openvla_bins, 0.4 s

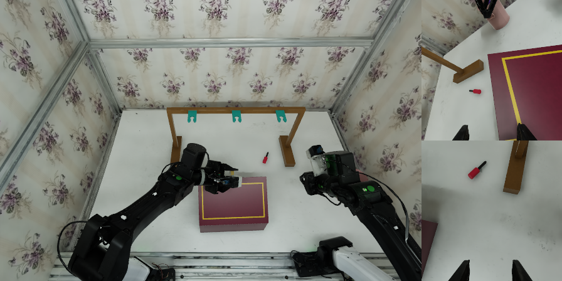R 337 129 798, -13 -1 99, 98 -16 12, 38. L 77 122 781, 87 9 49, -9 100 -3, 42. Camera 891, 0 -61 -79

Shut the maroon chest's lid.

128 128 128 128 128 128 101 126 132 164 72 128 127 0
